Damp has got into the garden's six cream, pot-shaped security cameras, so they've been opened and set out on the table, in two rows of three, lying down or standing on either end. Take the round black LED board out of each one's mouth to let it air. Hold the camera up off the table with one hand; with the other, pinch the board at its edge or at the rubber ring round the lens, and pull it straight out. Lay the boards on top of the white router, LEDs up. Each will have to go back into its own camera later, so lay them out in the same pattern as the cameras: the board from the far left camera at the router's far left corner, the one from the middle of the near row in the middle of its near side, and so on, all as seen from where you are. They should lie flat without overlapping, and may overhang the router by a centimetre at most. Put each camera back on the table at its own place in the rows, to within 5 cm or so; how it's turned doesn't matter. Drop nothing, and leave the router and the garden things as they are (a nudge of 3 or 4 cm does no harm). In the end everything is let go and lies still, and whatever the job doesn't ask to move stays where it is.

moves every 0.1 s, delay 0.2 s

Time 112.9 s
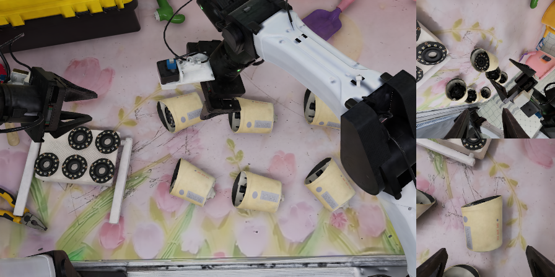C570 R479696340447584486470497595093 L439674325567570524535441573039

R505500494495498500500 L508498503501501495500
R504498493495499500500 L507499501500501496500
R503498494496499500500 L507500500500501496500
R503498495496499500500 L506500500500501496500
R502498495496500501500 L506500500500502497500
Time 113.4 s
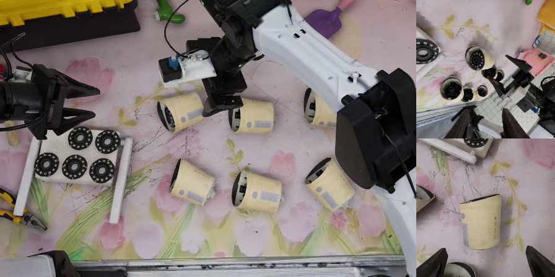C570 R480696341448584484467498594093 L440673326569568526533439572039

R502499496496500501500 L506501499499501497500
R502500497497500500500 L504502499
R502501498 L502502499
L500502499
hold
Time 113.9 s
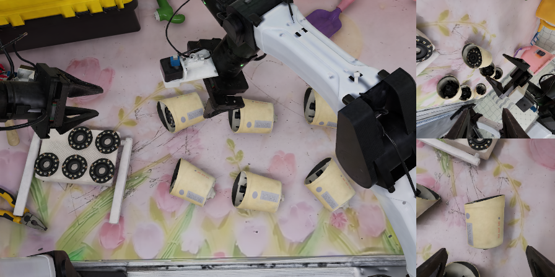C570 R481696340448583481467501594093 L442673326571566525532438572039

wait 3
R492510498
R486519496
R483525495500499500500
R486523493
R487521491
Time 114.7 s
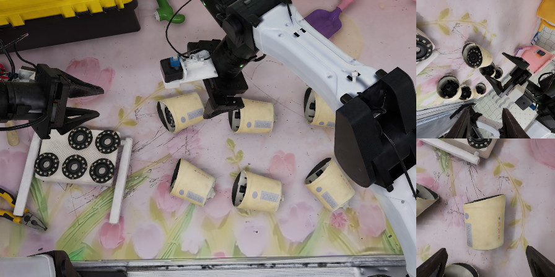C570 R479699340447583481466500594093 L442673326571566525532438572039

R489517492
R489516493
R490516494
R491517493
R492516493
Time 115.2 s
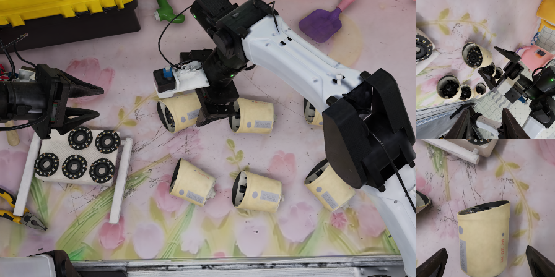C570 R476704339447583480465500594093 L442673326571566525532438572039

R492515493
R493515493
R494514493
R496512494
R497509494
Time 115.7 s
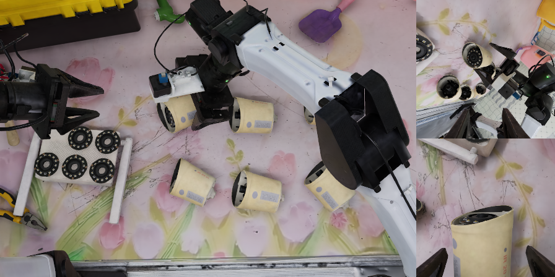C570 R474707338447583480465500594093 L442673326571566525532438572039

R498508494
R498507494
R498507494
R498506495
R499504498
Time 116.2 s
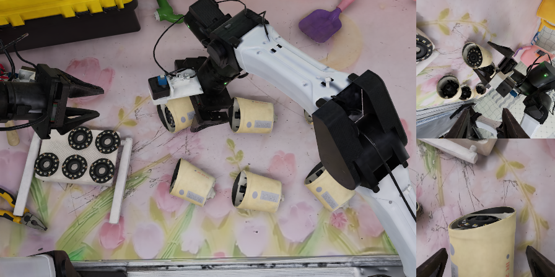C570 R473709337447583479465501594093 L442673326571566525532438572039

R501503500
R502502502
R502501501
hold
hold
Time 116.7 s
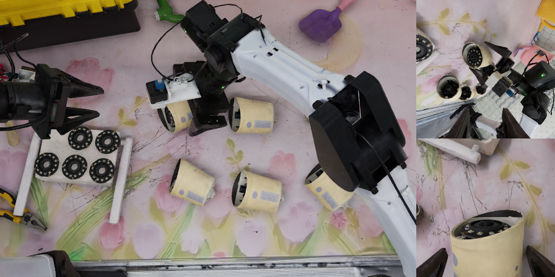C570 R472710336448583479466502594093 L442673326571566525532438572039

hold
hold
R500499501501500500460
R500499501501500500460
R500499501501500500460
